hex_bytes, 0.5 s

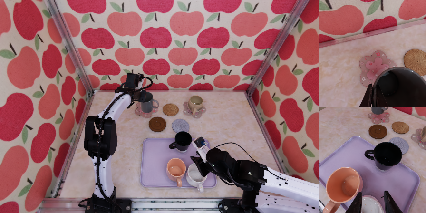R 159 705 305, -46 63 62, 80 -2 60, 34. L -113 704 677, 16 72 67, 97 2 -25, 7. Camera 882, 0 77 64, 100 0 0

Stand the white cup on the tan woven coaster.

6AB5D36C39468B07A7A127EA8038097FC7F0803FFF
